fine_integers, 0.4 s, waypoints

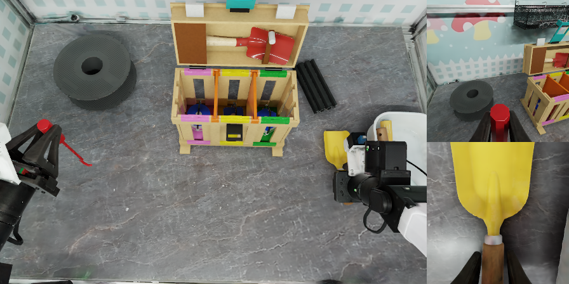R 281 -300 21, 35 0 -94, 4 -100 2, 32. L 286 274 286, 96 -25 -13, -25 -97 0, 18. Camera 122 1 729, 33 2 -94, 3 -100 -1
28060,-30011,2081,30817,711,5494,3154,28616,27440,28556,22298,-2761,19494,1754

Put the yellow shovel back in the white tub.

28808,-29927,2041,30824,688,5882,3276,28615,27437,28557,22296,-2765,19493,0
